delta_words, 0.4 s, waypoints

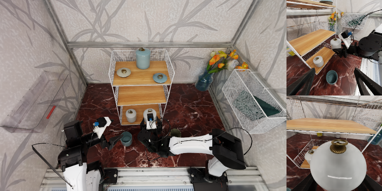R 46 691 386, -4 22 97, 99 -8 6, 75. L -131 596 280, 78 28 56, 59 1 -81, 94. Camera 880, 0 77 63, 100 -1 0

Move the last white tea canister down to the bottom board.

R right 2 down 81 away 22 tipaway 3 cw 4 tipleft 4 close 14 L right 0 tipaway 0 open 1
